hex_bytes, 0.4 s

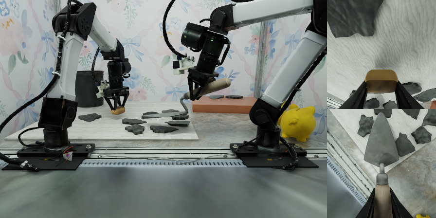R 107 125 716, -26 95 17, 59 2 81, 27. L -202 217 942, 2 100 1, 44 -2 90, 51. Camera 275, 0 23 97, 100 0 0

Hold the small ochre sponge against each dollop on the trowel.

7FD8037FA7FE8067F7FFF7FA80D7FF7FC7F57FA920
